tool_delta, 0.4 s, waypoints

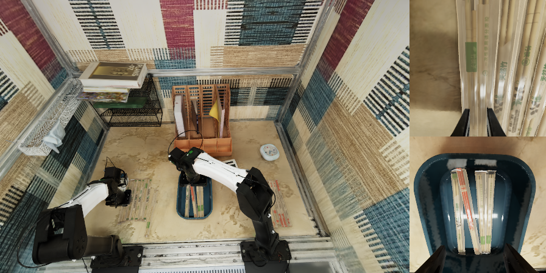R -56 799 372, 0 99 10, 100 -1 2, 69. L -397 897 324, -3 99 12, 100 2 5, 18. Camera 915, -1 77 63, 100 1 0

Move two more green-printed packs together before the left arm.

R500500500500500500501 L507499501498505501482
